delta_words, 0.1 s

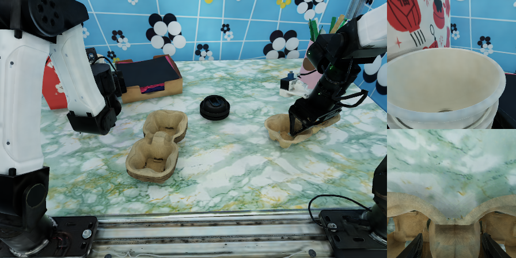R 286 400 462, -10 98 14, 86 2 50, 69. L -302 339 629, -47 4 88, 88 1 47, 94. Camera 427, -1 66 75, 100 1 0

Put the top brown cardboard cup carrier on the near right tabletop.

R right 3 up 57 tipaway 3 tipleft 1 open 1 L right 0
